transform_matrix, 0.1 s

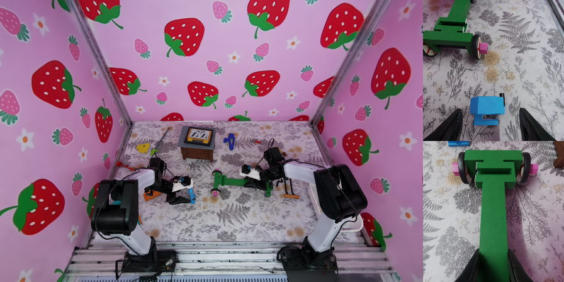R 310 -99 46, 7 71 -70, 100 -10 1, 28. L 252 169 58, -1 -77 -64, -100 2 -1, 65. Camera -122 61 885, 64 0 -77, -1 -100 -1
right matrix: 0.064 0.995 0.073 0.310 0.700 -0.097 0.708 -0.099 0.712 0.006 -0.702 0.046; gripper: 0.028
left matrix: -0.026 -1.000 -0.010 0.252 -0.642 0.025 -0.766 0.169 0.766 -0.013 -0.642 0.058; gripper: 0.065

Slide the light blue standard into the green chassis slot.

right matrix: 0.064 0.995 0.073 0.310 0.700 -0.096 0.708 -0.099 0.712 0.006 -0.703 0.046; gripper: 0.000
left matrix: -0.012 -1.000 -0.018 0.253 -0.642 0.021 -0.767 0.166 0.767 0.002 -0.642 0.047
